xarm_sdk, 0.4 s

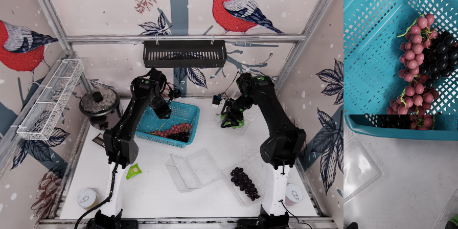R 413 -177 201, 1 47 -88, 98 -19 -8, 75. L 467 95 188, 22 -30 -93, -88 -47 -5, 52. Camera -118 61 885, 64 0 -77, -1 -100 -1
right.set_servo_cartesian([413.0, -177.3, 200.8, -174.7, -27.3, 76.8])
right.set_gripper_position(708)
left.set_servo_cartesian([466.7, 95.1, 188.5, -176.7, -21.5, -62.8])
left.set_gripper_position(492)

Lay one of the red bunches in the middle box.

right.set_servo_cartesian([413.0, -177.1, 200.9, -174.6, -27.4, 76.8])
right.set_gripper_position(704)
left.set_servo_cartesian([478.7, 71.9, 126.6, -177.7, -18.5, -64.3])
left.set_gripper_position(498)
